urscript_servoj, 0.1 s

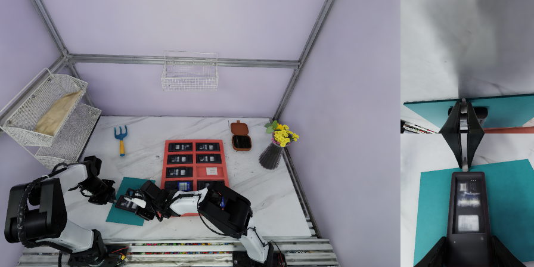R joints 67 121 71 4 -8 -9, 187 189 20, 13 68 -72, 98 -21 -1, 55. L joints 15 89 45 -52 12 -64, 209 321 21, -6 -23 -97, 98 -19 -1, 9. Camera -98 -54 862, 65 0 -76, 3 -100 3
servoj([1.1609, 2.1114, 1.2455, 0.0657, -0.1402, -0.1546]) # right
rq_move(108) # right
servoj([0.2605, 1.5482, 0.7808, -0.9126, 0.2014, -1.1187]) # left
rq_move(231) # left

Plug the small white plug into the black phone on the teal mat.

servoj([1.1616, 2.1180, 1.2546, 0.0705, -0.1399, -0.1545]) # right
rq_move(146) # right
servoj([0.2381, 1.5475, 0.7588, -0.9678, 0.2911, -1.1269]) # left
rq_move(255) # left
